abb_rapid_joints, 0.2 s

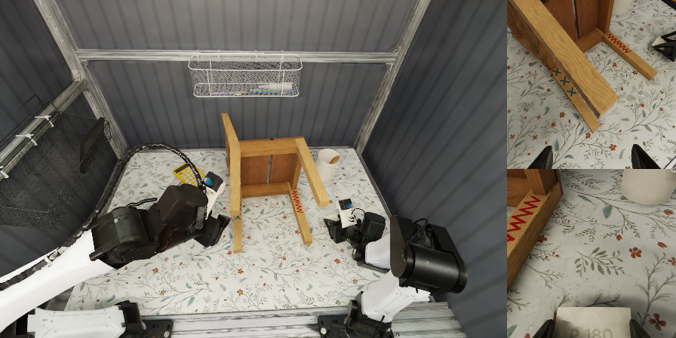R joints -18 93 16 44 -30 -19, 338 -324 40, 84 25 -49, 29 -96 0, 54. L joints -60 63 70 -50 -19 -17, 204 71 291, 63 -43 -64, -56 -83 0, 58. Camera -121 -5 805, 68 -3 -73, -2 -100 2
T_ROB_R: MoveAbsJ [-17.7,93.1,15.6,43.7,-29.7,-18.9], vmax, fine, tool0;
T_ROB_R: g_MoveTo 54.4;
T_ROB_L: MoveAbsJ [-59.5,63.2,70.4,-50.3,-19.4,-16.7], vmax, fine, tool0;
T_ROB_L: g_MoveTo 58.0;

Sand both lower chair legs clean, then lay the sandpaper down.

T_ROB_R: MoveAbsJ [-17.7,93.4,15.4,43.4,-29.4,-18.8], vmax, fine, tool0;
T_ROB_R: g_MoveTo 50.1;
T_ROB_L: g_MoveTo 57.7;
